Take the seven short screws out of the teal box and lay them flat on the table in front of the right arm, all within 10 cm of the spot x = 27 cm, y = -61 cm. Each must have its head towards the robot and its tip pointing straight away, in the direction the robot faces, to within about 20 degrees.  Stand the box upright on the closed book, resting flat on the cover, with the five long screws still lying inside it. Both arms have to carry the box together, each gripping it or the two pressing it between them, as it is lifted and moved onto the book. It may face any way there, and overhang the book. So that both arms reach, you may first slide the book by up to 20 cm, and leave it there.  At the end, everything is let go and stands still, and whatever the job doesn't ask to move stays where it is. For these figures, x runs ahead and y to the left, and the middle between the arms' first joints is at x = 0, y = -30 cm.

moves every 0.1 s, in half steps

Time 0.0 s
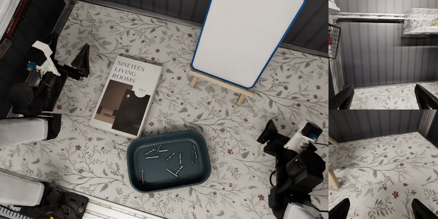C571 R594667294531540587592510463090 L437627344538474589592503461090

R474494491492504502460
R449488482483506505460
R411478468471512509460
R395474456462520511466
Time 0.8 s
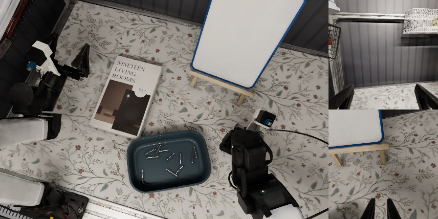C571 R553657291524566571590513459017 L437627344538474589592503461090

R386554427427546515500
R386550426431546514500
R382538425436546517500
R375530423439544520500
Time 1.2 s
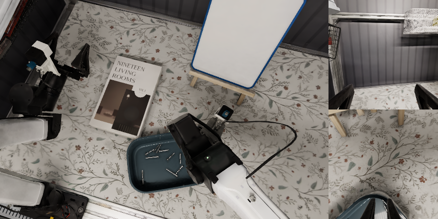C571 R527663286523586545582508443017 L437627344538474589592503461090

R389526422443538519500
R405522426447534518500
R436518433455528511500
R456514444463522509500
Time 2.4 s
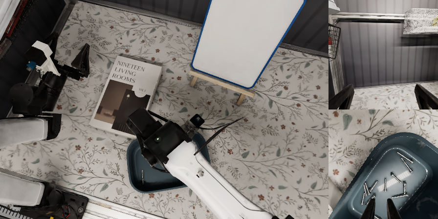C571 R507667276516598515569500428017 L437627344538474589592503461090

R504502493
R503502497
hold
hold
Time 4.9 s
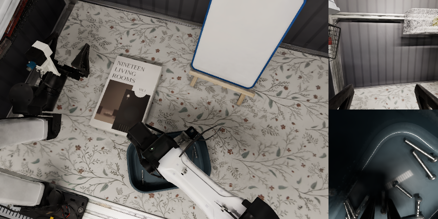C571 R505685273516598514567500426017 L437627344538474589592503461090

R508508498
R506508498
R508508498499500498494
R508508498499500498494
R506508498499500498492
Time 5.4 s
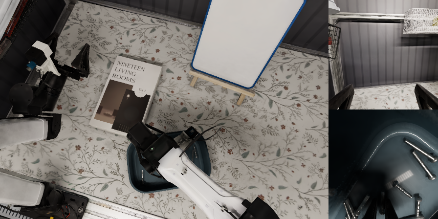C571 R505685273516598514567500426009 L437627344538474589592503461090

R506508498499500498494
R508508498499500498495
R507508496
R506508498
R505508496
R506490498499502498504
R506472498
R508436498499498498500
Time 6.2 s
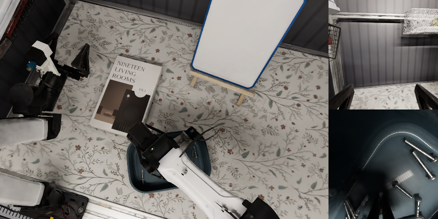C571 R505685272516598513567499426004 L437627344538474589592503461090

R508400498499494498500
R533370499502486501500
R563350494503478503500
R611382481502474501500
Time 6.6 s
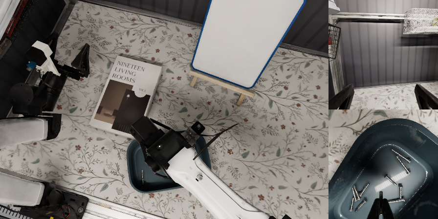C571 R510670273515598515570500429004 L437627344538474589592503461090

R642426472500470500500
R658472463497466497500
R652490469498462499500
R639490482503458503500
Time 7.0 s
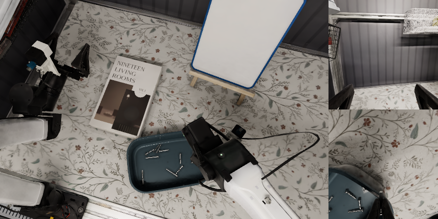C571 R538666266516598511576495435004 L437627344538474589592503461090

R634486489508456506500
R633488492510454505500
R632490494509452503500
R632494494509450503500
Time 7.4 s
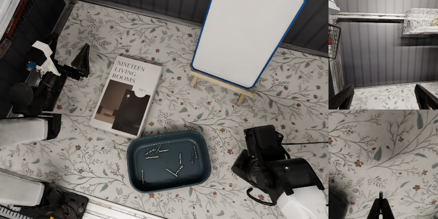C571 R564667261513598512583496444004 L437627344538474589592503461090

R632496496511448503500
R635496499513446500500
R638494507516444497500
R622508518519446494500
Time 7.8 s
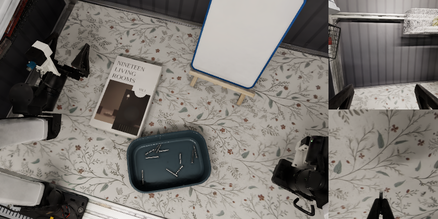C571 R589670257510599513589497455004 L437627344538474589592503461090

R605526523519450492500
R566542526517460495500
R540546528515468495500
R519536530515478495500
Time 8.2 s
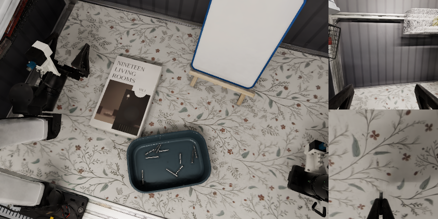C571 R599679256508598515595498468004 L437627344538474589592503461090

R514528531515484495500
R511516530515490495500
R511510528515492495500
R506506521511494497500
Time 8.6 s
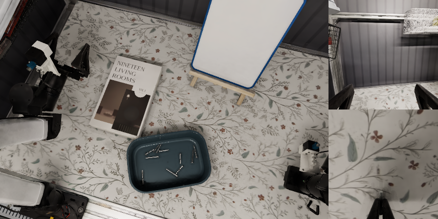C571 R600684257508598518596497472004 L437627344538474589592503461090

R502504514508496500500
R498502509505496503500
R495502504503496503500
R495498506
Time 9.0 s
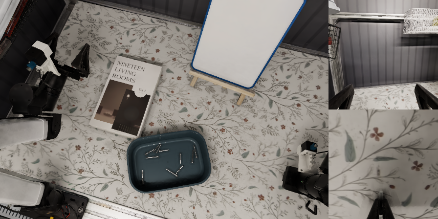C571 R599685256507598517596498472004 L437627344538474589592503461090

R496496507
R496496507
R498496507
R498496507
R495496506
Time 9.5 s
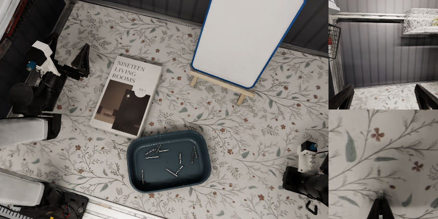C571 R599685257507598518596498473004 L437627344538474589592503461090

R497496505
R497496505
R499496502
R501496502
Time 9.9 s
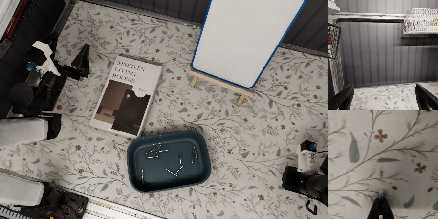C571 R599686257506598519596500474004 L437627344538474589592503461090

R502496501
R502496501
R502496501
R502496501
R502496501
R502498501
R502498499
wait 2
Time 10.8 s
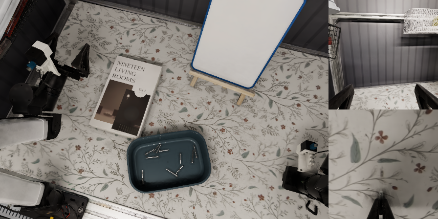C571 R599685257506598519596500474004 L437627344538474589592503461090

hold
hold
hold
R502500499498502501515
R502500499498502501515
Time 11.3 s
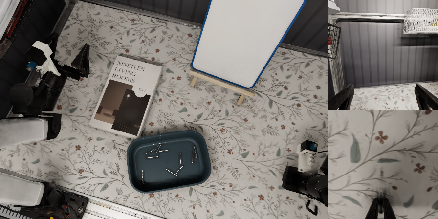C571 R599685257506598520596500474013 L437627344538474589592503461090

R502500499498502501511
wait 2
R503500503
R503472503500504500500
R501446504500508500500
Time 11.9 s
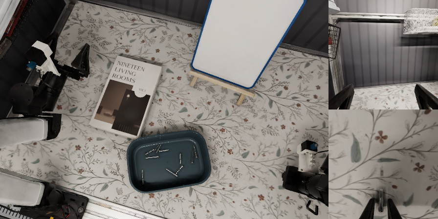C571 R599684257505598519596500473018 L437627344538474589592503461090

R478414509502518499500
R450394509502528499500
R399414511499536502500
R366446511493544506500
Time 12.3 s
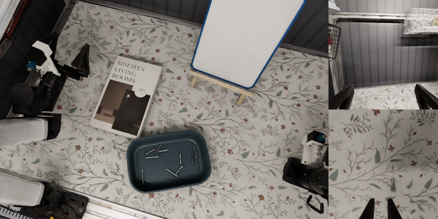C571 R589668263509597522594499465018 L437627344538474589592503461090

R347480506490552507500
R350490507491562505500
R358488513496568501500
R363488522498570501500
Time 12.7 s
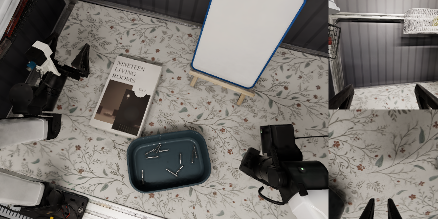C571 R561666266509598517587501450018 L437627344538474589592503461090

R366492526499572498500
R366496526499572498500
R366500526499570498500
R366502526499568496500
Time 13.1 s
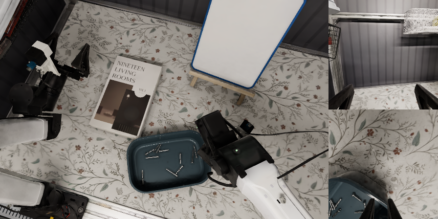C571 R534665271511598514571502430018 L437627344538474589592503461090

R366504526499566496500
R365508524498564494500
R386510515498558494500
R407510509498552492500
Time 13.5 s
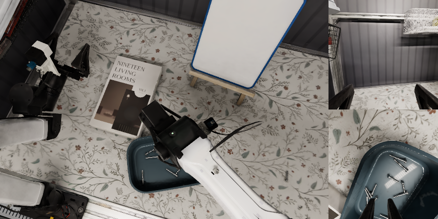C571 R509665277511599512552504414018 L437627344538474589592503461090

R442510501497542490500
R462508499495534491500
R491510492495522489500
R507510489495514489500
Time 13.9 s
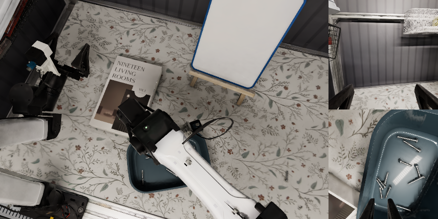C571 R500665279512599510538505408018 L437627344538474589592503461090

R515510487495506489500
R514510490495504489500
R512510492495502491500
R510510493497500490500
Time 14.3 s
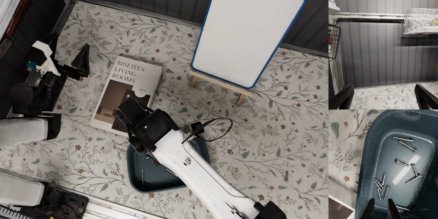C571 R501665278514599509536503407018 L437627344538474589592503461090

R509510495498500492500
R508506498498498494500
R506504498
R504502499
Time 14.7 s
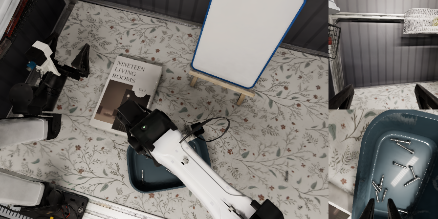C571 R502666278517598508536501407018 L437627344538474589592503461090

hold
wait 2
R498526499499500498500
R495550497498502499500
R495570497
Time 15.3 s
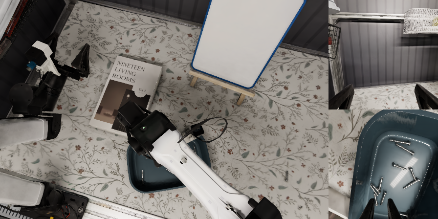C571 R502670277519598506536499407018 L437627344538474589592503461090

R494576502
R491562505
R488550510506502505500
R487538512506502507500
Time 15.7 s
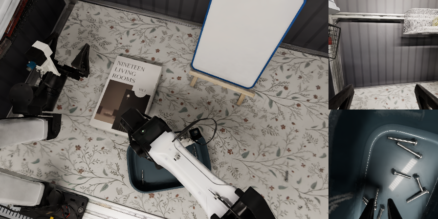C571 R503679276520598505536497407018 L437627344538474589592503461090

R489532512506502505500
R492526509
R496522507
R497520505
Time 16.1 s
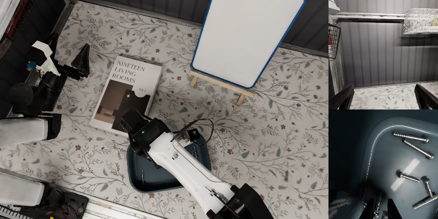C571 R502683277519598506536499407018 L437627344538474589592503461090

R497518505
R497518505
R499516502
R501514502
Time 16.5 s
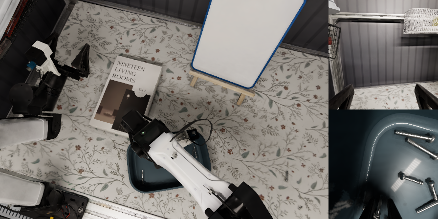C571 R502684277519598507536499407018 L437627344538474589592503461090

R501510502
R499506502
R499506502
R499506502
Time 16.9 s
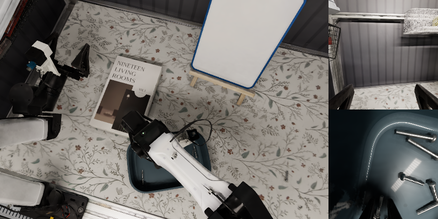C571 R502685277518598507536500407018 L437627344538474589592503461090

R501506502
R501504502
hold
hold
R500504500500500500494
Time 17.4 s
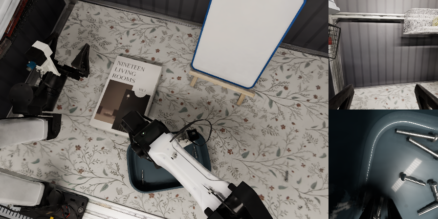C571 R502685277518598507536500407018 L437627344538474589592503461090

R500504500500500500494
R500504500500500500491
R499502502501500502492
R499504502501500502494
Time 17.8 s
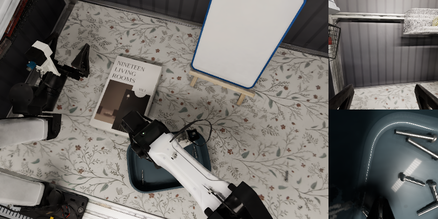C571 R502685277519598507536500407004 L437627344538474589592503461090

hold
R498504499
R498502499
R498502499501500502504
R498484501
R498462501
R500422500499492502500
R502384499499486502500
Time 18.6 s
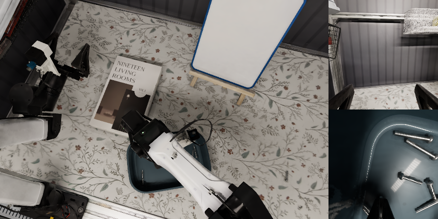C571 R502682278519598507536499407004 L437627344538474589592503461090

R545364491501472502500
R593360476501458502500
R645392463498450501500
R671430464498444499500
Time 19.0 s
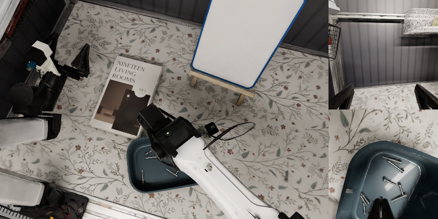C571 R516667274517598509549499413004 L437627344538474589592503461090

R673468465499438498500
R661484473502434501500
R651486482506430505500
R647482489508428506500
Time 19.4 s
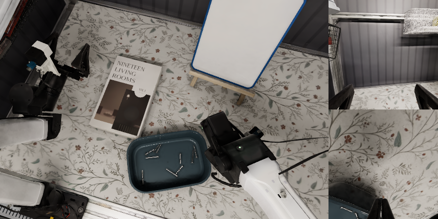C571 R548667267517598508566494425004 L437627344538474589592503461090

R645486490509426508500
R644492486509424508500
R644494493510420505500
R644496499514418504500
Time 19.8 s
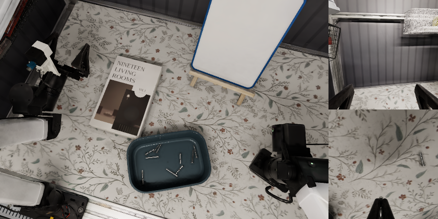C571 R576669261513599509581495442004 L437627344538474589592503461090

R624510511517422501500
R606524519520426498500
R562538525518440499500
R532546530516454499500
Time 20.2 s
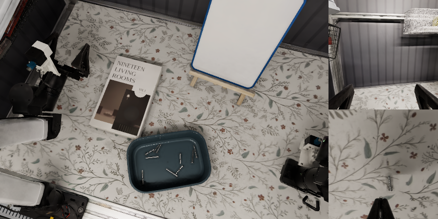C571 R595676258510599512592495462004 L437627344538474589592503461090

R510536533516468499500
R504526534519480501500
R502514535519486501500
R501508531517490501500
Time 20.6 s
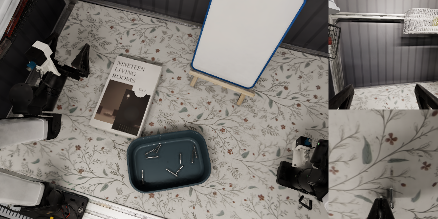C571 R595684259509598514595495470004 L437627344538474589592503461090

R497502524513492502500
R493500517510492505500
R489500512506494507500
R487500506504494507500
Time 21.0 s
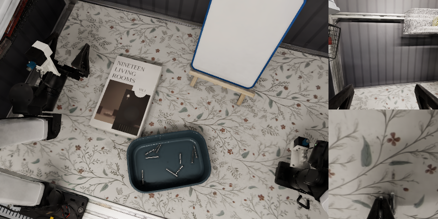C571 R595686259509598515596495471004 L437627344538474589592503461090

R488496508504494507500
R488496508504494507500
R488496508504494507500
R488496508504494507500
R488496508504494507500
R490496507504494507500
R490496509506496507500
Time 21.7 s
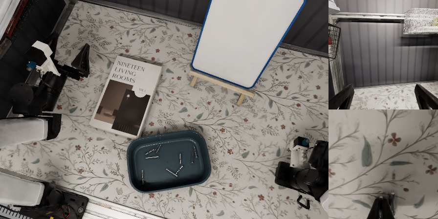C571 R595686259509598515596496472004 L437627344538474589592503461090

R490496509506496507500
R492496509506498505500
R497496505
R501496502
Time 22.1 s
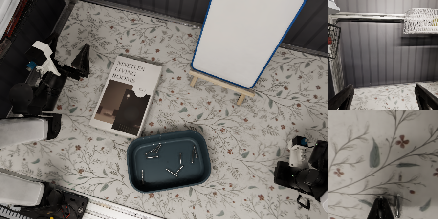C571 R593686260505598517596500473004 L437627344538474589592503461090

R504496499
R504496499
R504496499499500498514
R504496499499500498514
R504496501499500498509
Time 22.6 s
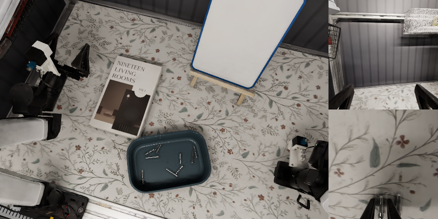C571 R593686260505598517596500473017 L437627344538474589592503461090

R505496503
R504496501
R505496503
R503472503501490498500
R503448503501478498500
R487416506504448499500
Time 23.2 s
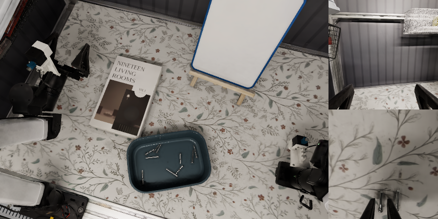C571 R593682260505598517598499480017 L437627344538474589592503461090

R470398505504420501500
R422416498499394504500
R383440491496378507500
R350470486490368509500
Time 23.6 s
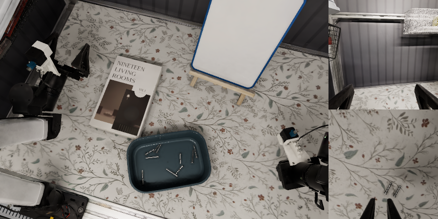C571 R584669263498598519596497529017 L437627344538474589592503461090

R348482487491366511500
R352482492495368510500
R357484495497368509500
R357490495495370510500
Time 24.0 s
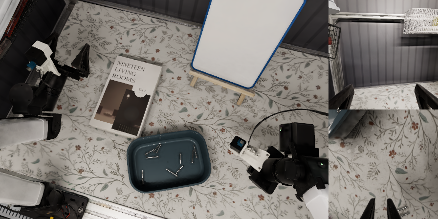C571 R560666263486598510555499584017 L437627344538474589592503461090

R358496494490370509500
R360498492490372507500
R360498492489372505500
R363500489489372505500
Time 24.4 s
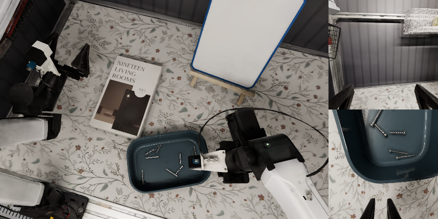C571 R537665264483599497489502599017 L437627344538474589592503461090

R365504488489372503500
R385506484488386502500
R403508481487400500500
R435508480487424498500
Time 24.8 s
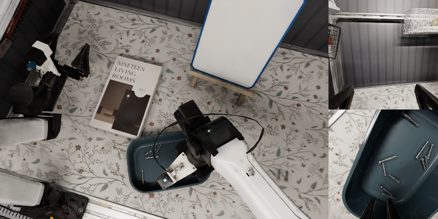C571 R516665265488598487436502577017 L437627344538474589592503461090

R457508482489440497500
R484508482488464495500
R499506484490480495500
R507506483490490495500
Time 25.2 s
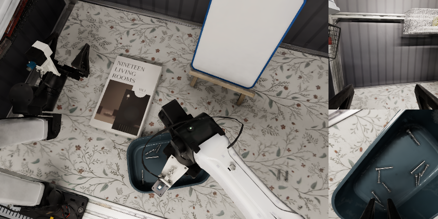C571 R511665265490598484422503563017 L437627344538474589592503461090

R508506485490494495500
R506506486490496495500
R505506488490498495500
R503506489493500496500
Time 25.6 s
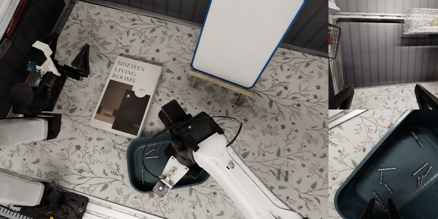C571 R512666264492598481421505562017 L437627344538474589592503461090

R502506491
R500502494
R501502496
hold
